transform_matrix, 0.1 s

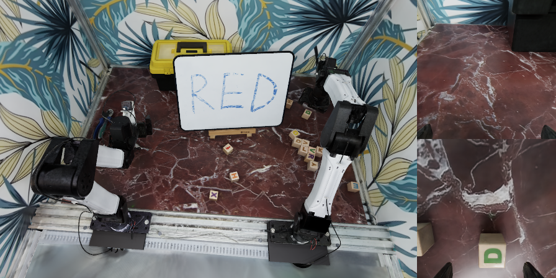R 500 -398 63, 24 -13 -96, -45 -89 1, 62. L 381 318 85, 91 10 -39, 10 -99 -2, 93. Camera -116 2 841, 49 2 -87, 6 -100 1
right matrix: 0.864 -0.446 0.235 0.500 -0.428 -0.895 -0.126 -0.398 0.267 0.009 -0.964 0.063; gripper: 0.062
left matrix: 0.392 0.098 0.915 0.381 0.016 -0.995 0.100 0.318 0.920 -0.025 -0.391 0.085; gripper: 0.093

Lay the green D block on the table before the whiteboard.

right matrix: 0.862 -0.463 0.208 0.495 -0.448 -0.886 -0.116 -0.399 0.238 0.006 -0.971 0.060
